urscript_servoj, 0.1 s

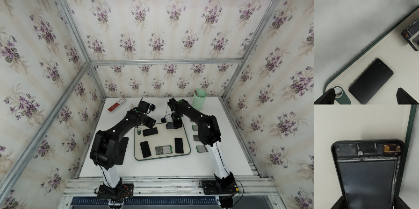R joints 26 136 118 -71 0 -68, 416 -93 51, 4 1 -100, 100 7 4, 57. L joints -24 104 80 -38 6 10, 400 108 127, 40 -28 -87, -58 -82 0, 78. Camera -123 60 899, 67 -2 -75, -4 -100 -1
servoj([0.4604, 2.3737, 2.0600, -1.2307, 0.0028, -1.1809]) # right
rq_move(95) # right
servoj([-0.4148, 1.8088, 1.3958, -0.6550, 0.0967, 0.1742]) # left
rq_move(35) # left

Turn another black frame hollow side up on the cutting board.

servoj([0.4635, 2.4023, 2.0239, -1.2043, 0.0026, -1.1866]) # right
rq_move(108) # right
